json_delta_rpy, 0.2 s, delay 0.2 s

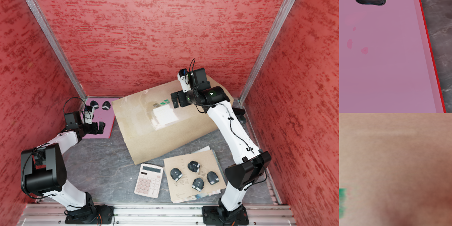R 426 -109 337, 68 31 -66, 41 -91 0, 90. L 433 371 102, 75 -8 -66, -10 -99 1, 90. Camera -122 -45 878, 64 -1 -77, 0 -100 1

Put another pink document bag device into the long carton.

{"left": {"position": {"x": 7.6, "y": 5.8, "z": 1.9}, "rotation": {"roll": 0.4, "pitch": -0.4, "yaw": 0.7}, "grip": 1.00}}
